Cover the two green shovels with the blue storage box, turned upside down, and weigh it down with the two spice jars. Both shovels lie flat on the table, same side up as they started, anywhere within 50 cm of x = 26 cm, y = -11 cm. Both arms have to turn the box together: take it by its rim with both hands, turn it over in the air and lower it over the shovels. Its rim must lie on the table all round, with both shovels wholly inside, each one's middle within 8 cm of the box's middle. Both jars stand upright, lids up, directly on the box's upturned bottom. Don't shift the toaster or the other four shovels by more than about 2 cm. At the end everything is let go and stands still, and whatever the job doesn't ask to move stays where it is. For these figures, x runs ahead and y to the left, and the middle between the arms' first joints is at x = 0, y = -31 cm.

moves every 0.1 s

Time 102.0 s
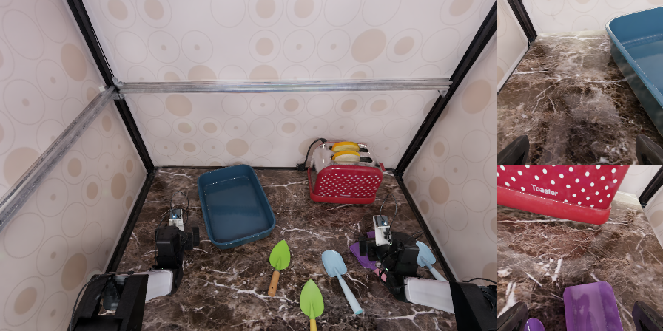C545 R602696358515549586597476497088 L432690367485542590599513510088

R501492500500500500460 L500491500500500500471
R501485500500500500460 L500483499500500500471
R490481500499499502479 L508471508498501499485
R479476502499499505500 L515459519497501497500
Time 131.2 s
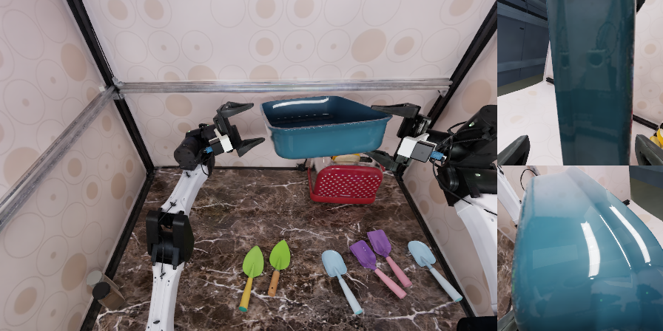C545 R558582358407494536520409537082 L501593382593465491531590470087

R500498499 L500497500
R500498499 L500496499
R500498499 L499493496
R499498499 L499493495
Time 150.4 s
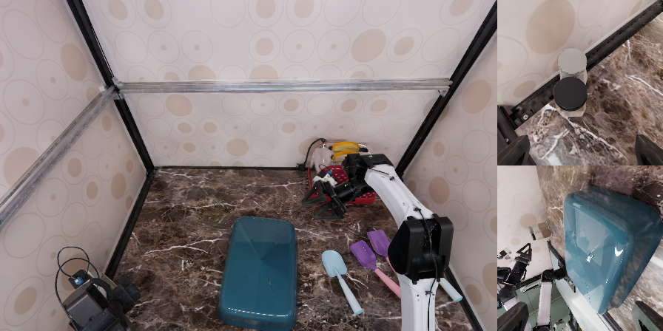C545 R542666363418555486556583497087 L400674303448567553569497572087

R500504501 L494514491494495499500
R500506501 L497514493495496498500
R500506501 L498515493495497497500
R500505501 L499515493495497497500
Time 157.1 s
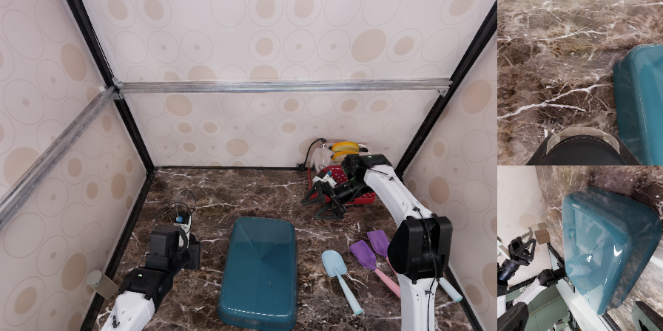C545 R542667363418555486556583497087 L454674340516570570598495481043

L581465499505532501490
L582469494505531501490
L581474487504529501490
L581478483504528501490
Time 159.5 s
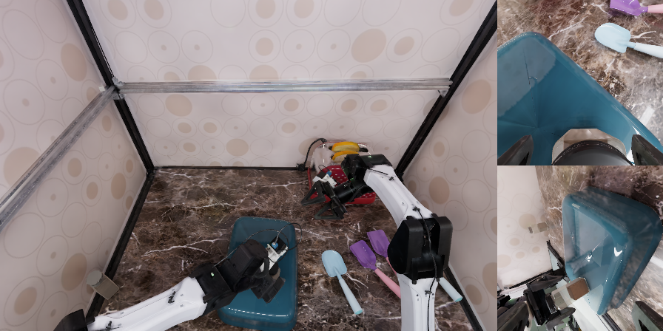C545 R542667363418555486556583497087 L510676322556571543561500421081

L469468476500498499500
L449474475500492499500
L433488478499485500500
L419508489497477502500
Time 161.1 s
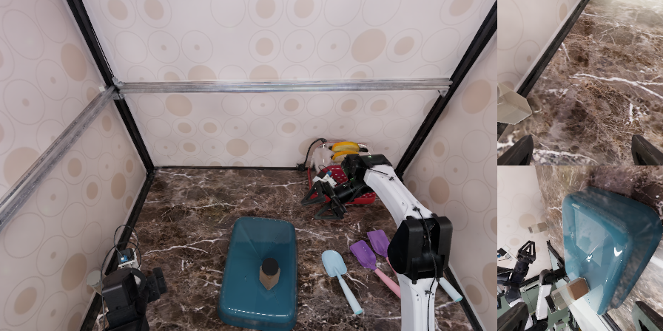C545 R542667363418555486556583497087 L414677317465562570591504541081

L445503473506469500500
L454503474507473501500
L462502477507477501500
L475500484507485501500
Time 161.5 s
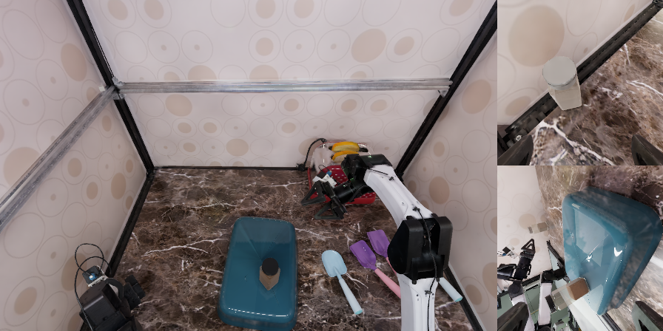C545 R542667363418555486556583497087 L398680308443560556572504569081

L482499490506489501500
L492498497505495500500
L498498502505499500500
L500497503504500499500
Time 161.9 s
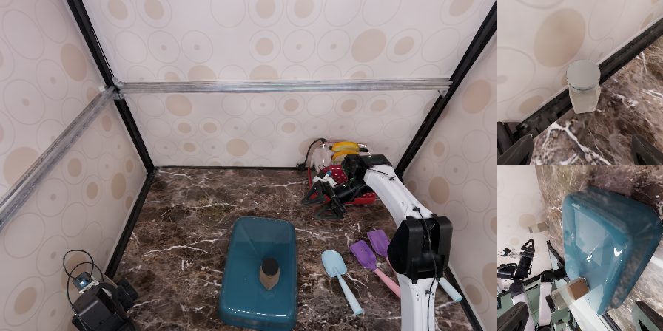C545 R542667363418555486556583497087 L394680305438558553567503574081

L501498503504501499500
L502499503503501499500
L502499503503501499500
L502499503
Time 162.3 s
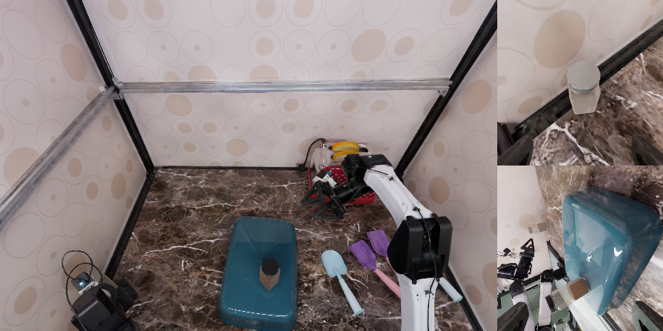C545 R542667363418555486556583497087 L394680306438557554567502574081

L502499502
L501499501
hold
hold
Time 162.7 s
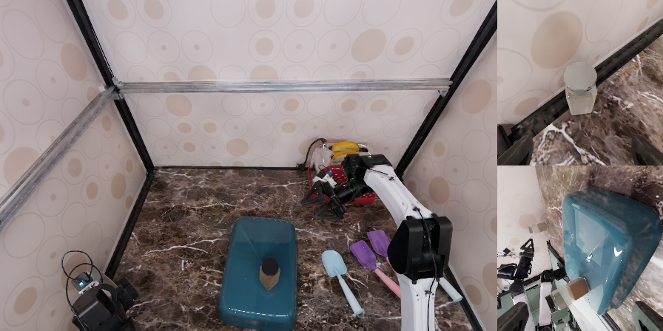C545 R542667363418555486556583497087 L394679306439557556568500574081

hold
hold
L494505504
L488510509
L474523520
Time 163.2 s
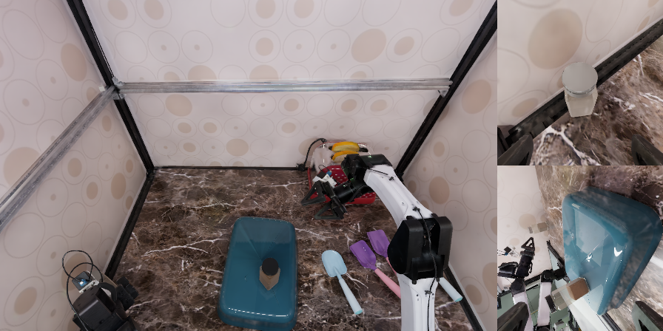C545 R542667363418555486556583497087 L393682308440558555568500574081

L462531530
L458528533502499502500
L457515534505500506500
L463496530509500510500
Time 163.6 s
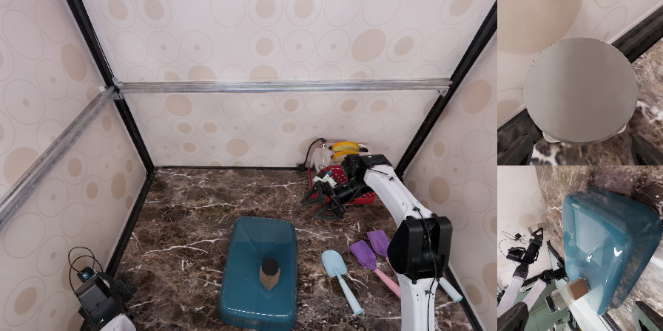C545 R542667363418555486556583497087 L384699315445567550567500574081

L468486526510500512500
L477483519508500510500
L483486514506500507500
L488488509504500505500
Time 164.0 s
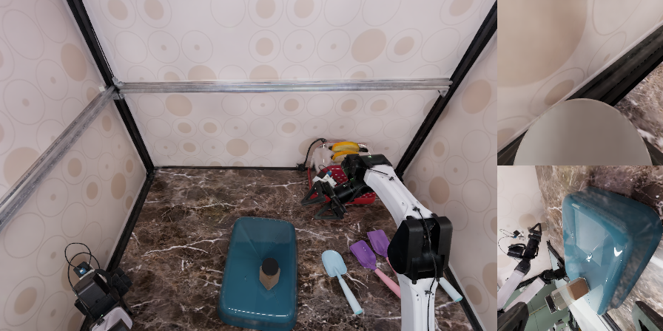C545 R542667363418555486556583497087 L379698320441560554567500574081

L491490507502500504500
L493492505502500503500
L494493504
L495495504
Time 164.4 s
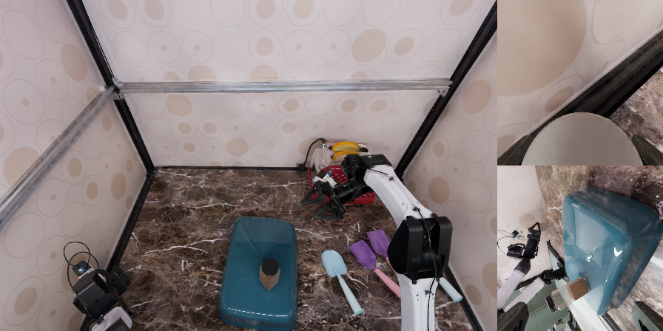C545 R542667363418555486556583497087 L378697321440558555567500574081

L496496503
L496496503
L496495503
L497497502
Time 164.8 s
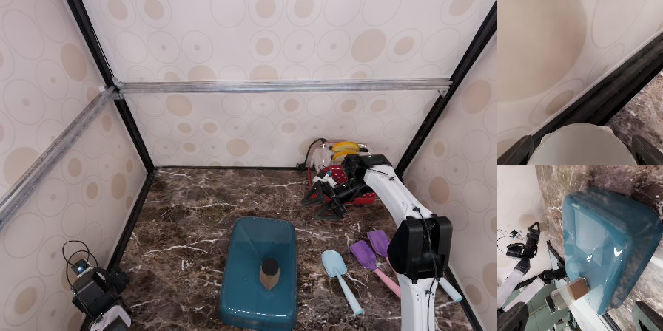C545 R542667363418555486556583497087 L378696321439557555567500574081

hold
hold
hold
hold
L500500499499500500460
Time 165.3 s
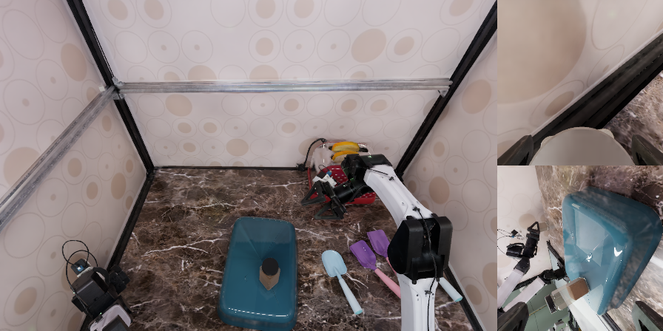C545 R542667363418555486556583497087 L377696321439557555567500574072

L500500499499500500460
L500500499499500500467
L501500499499500500484
L501500499499500500485
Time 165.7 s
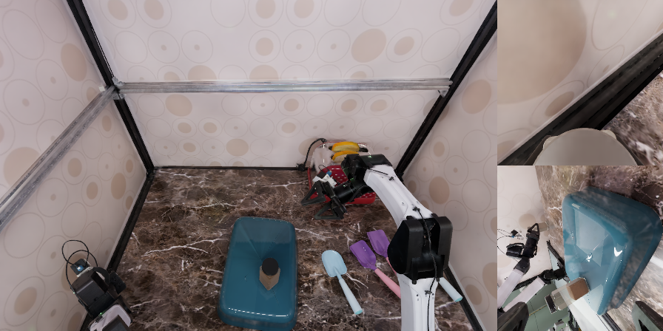C545 R542667363418555486556583497087 L377696322439557555567500574045

L501500500500500500485
L502493498
L504485497
L512470502500503500490
L518455508501507502490
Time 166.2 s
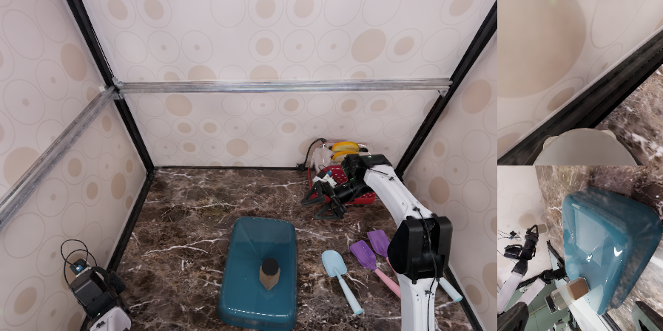C545 R542667363418555486556583497087 L379691320440559555568500573045

L534447521502514503490
L550451530501521503490
L563465533499526500490
L568476532498527499490
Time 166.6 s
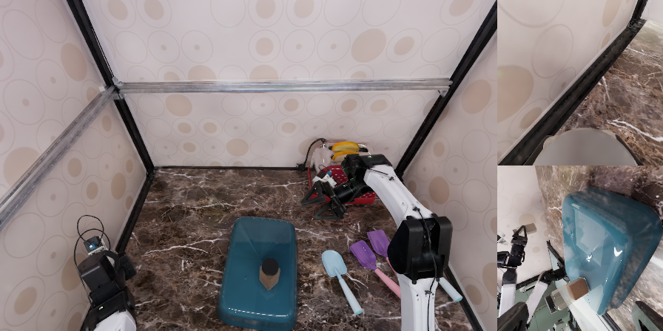C545 R542667363418555486556583497087 L396675330454554570584500555045

L570483530498528499490
L572484530499528500490
L572482528500528501490
L572480527501527501490
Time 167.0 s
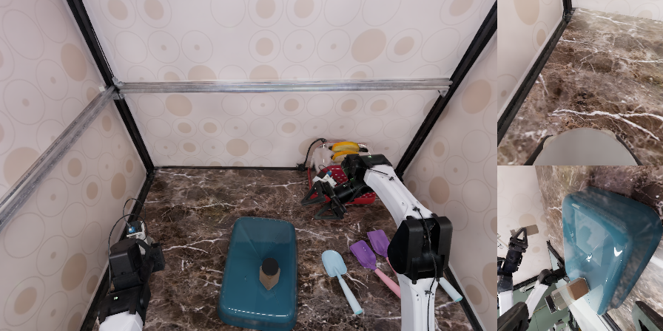C545 R542667363418555486556583497087 L422672339482558580598501522045

L572480525502526501490
L573482524502525500490
L574484521502525500490
L574483519503524499490
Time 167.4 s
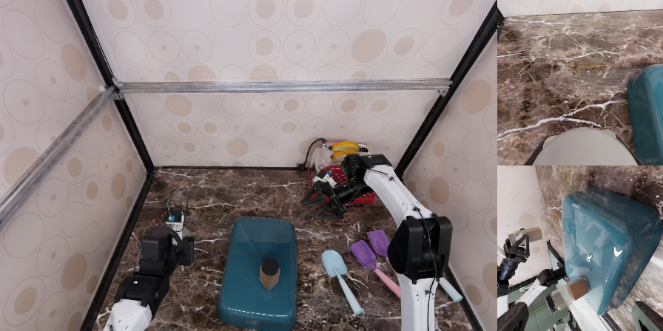C545 R542667363418555486556583497087 L448670344509561579599501488045

L575482516504523498490
L577482514504523498490
L578483510506523497490
L578483508507523496490
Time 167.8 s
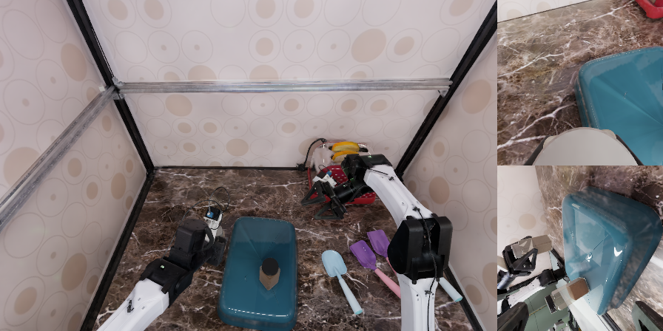C545 R542667363418555486556583497087 L474671344531564571591501459045

L566491505507519495490
L555496504507516495490
L534503506508509494490
L519508507508505494490
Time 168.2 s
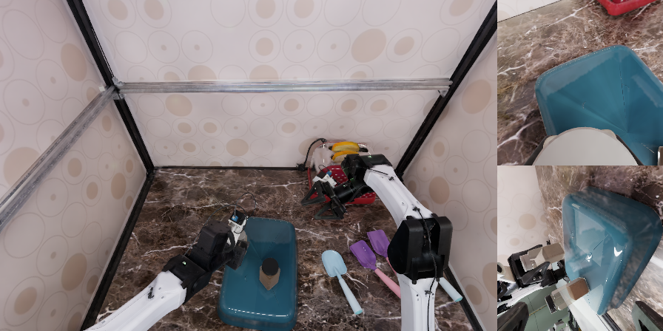C545 R542667363418555486556583497087 L488674343542563566584501446045

L509511507507502495490
L507511505505501496490
L508503506505501496490
L506502504504501497490
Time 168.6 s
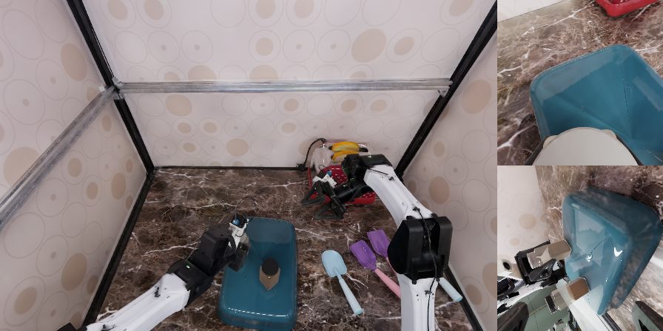C545 R542667363418555486556583497087 L489677344543561567584501446045

L505502502503501497537
L504502501503501498537
L504503500502501498525
L503507498
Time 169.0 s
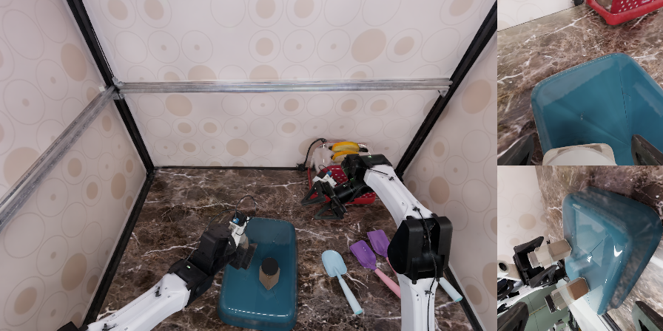C545 R542667363418555486556583497087 L490676345544557569584500446081

L502509497
L501508497
L498501491
L495495486
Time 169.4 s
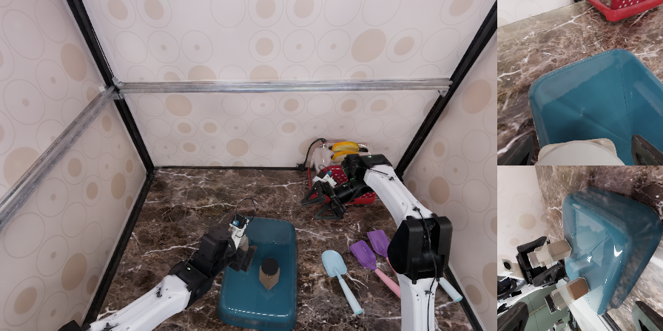C545 R542667363418555486556583497087 L489677344544558569584500446081

L486480473
L479467462
L477461459
L478464461496500502500
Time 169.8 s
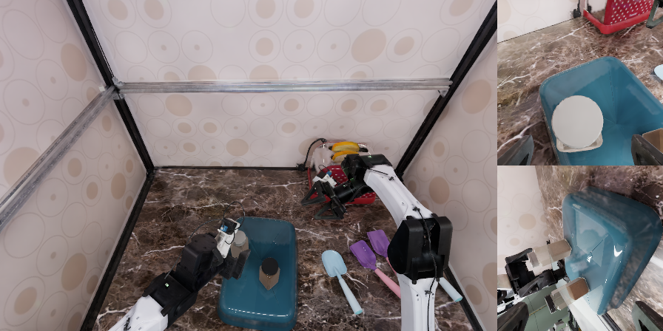C545 R542667363418555486556583497087 L484665335547552571583500445081

L483475472494500504500
L486482480493500504500
L490494487494499504500
L493499491495499503500
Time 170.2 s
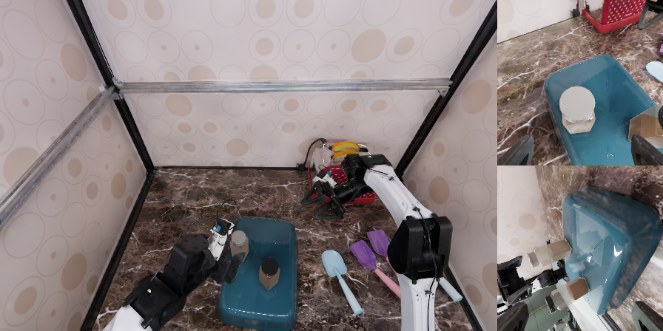C545 R542667363418555486556583497087 L481659330546556569583500444081

L495499494497499502500
L496496496
L497493497
L497492498
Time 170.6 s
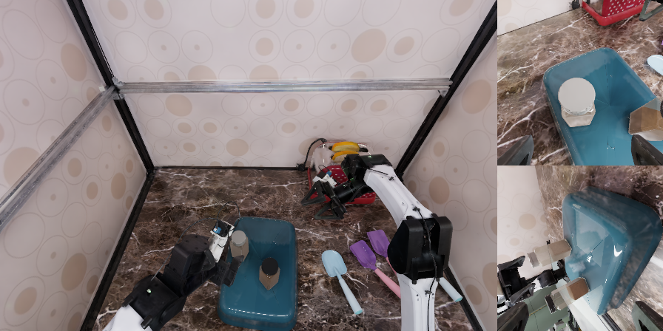C545 R542667363418555486556583497087 L480660329545558567583500444081

L498492499
L498494499
L499498500
hold
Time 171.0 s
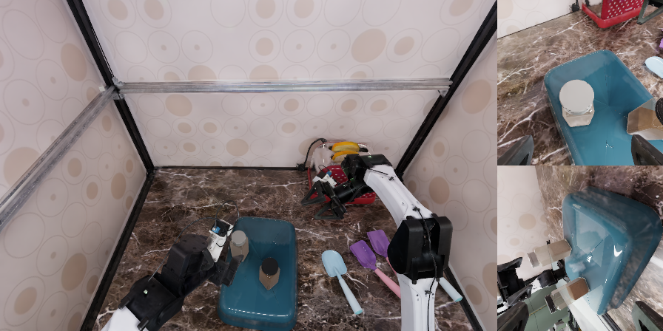C545 R542667363418555486556583497087 L480659329546558568583500444081

hold
hold
hold
hold
hold
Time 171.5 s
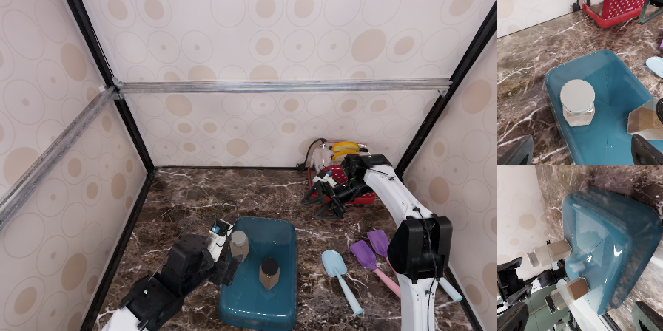C545 R542667363418555486556583497087 L480659329545558568583500445081

hold
hold
hold
hold
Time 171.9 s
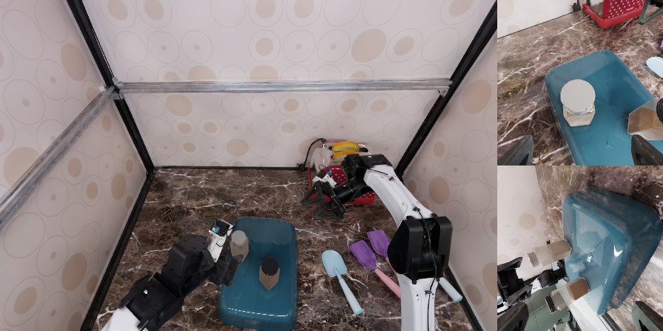C545 R542667363418555486556583497087 L480659329545558568583500445081

hold
hold
hold
hold
